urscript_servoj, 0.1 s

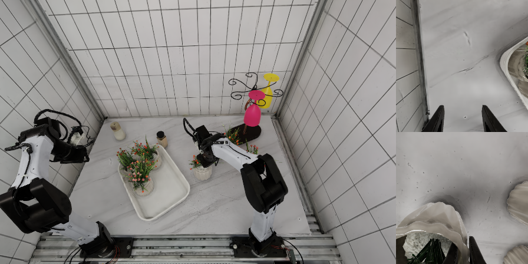R joints 31 104 77 -47 6 -4, 349 -115 86, 30 5 -95, 55 -83 13, 12. L joints 27 91 88 -74 6 25, 299 436 192, 25 0 -97, 0 -100 0, 42. Camera -133 -94 862, 65 3 -76, 0 -100 -4
servoj([0.5361, 1.8071, 1.3477, -0.8254, 0.0971, -0.0712]) # right
rq_move(221) # right
servoj([0.4786, 1.5888, 1.5392, -1.2923, 0.1101, 0.4347]) # left
rq_move(140) # left

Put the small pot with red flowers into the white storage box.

servoj([0.5346, 1.7799, 1.3822, -0.8344, 0.0904, -0.0704]) # right
rq_move(255) # right
rq_move(139) # left
